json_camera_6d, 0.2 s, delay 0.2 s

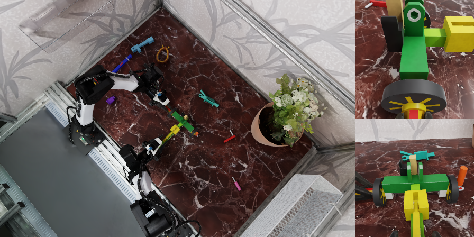R -65 96 1075, 68 -63 37, 70 70 -11, 28. L -47 -48 1167, 67 70 23, -68 71 -17, 17. Camera 1166, 0 -21 -98
{"right": {"position": [-0.065, 0.096, 1.075], "rotation": [0.195, -0.334, -0.922, 0.704, 0.703, -0.106], "gripper": 0.028}, "left": {"position": [-0.047, -0.048, 1.167], "rotation": [0.284, 0.048, -0.958, -0.684, 0.710, -0.167], "gripper": 0.017}}

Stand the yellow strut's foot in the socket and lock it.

{"right": {"position": [-0.074, 0.106, 1.065], "rotation": [0.186, -0.326, -0.927, 0.701, 0.705, -0.107], "gripper": 0.028}, "left": {"position": [-0.047, -0.048, 1.167], "rotation": [0.283, 0.049, -0.958, -0.684, 0.710, -0.166], "gripper": 0.000}}
